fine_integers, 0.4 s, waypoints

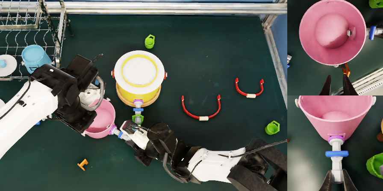R 237 -4 33, 42 66 -62, 85 -53 0, 19. L 260 135 126, -2 -9 -100, -59 -80 8, 20. Camera -4 4 866, 43 -6 -90, -3 -100 5
23686,-434,3254,-21958,-12074,-10535,1857,26030,13514,12643,28993,-9513,156,2011

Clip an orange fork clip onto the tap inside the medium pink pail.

23684,-435,3326,-21968,-12069,-10542,508,16437,14327,10402,28527,-10750,2765,2002
